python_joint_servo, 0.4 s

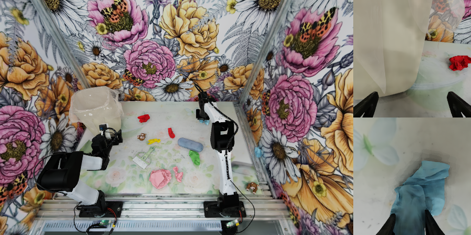R joints 7 142 128 -58 5 10, 553 -251 43, 31 -5 -95, -7 -100 3, 36. L joints 3 91 21 56 -2 -3, 398 327 103, 96 8 -26, 9 -100 4, 94. Camera -130 -72 878, 64 0 -77, 0 -100 0
right.servo_j([0.118, 2.485, 2.240, -1.013, 0.087, 0.176])
right.gripper.move(0.036)
left.servo_j([0.046, 1.596, 0.365, 0.969, -0.040, -0.049])
left.gripper.move(0.094)

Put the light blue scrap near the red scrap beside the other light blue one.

right.servo_j([-0.052, 2.488, 2.334, -0.978, 0.059, 0.127])
right.gripper.move(0.000)
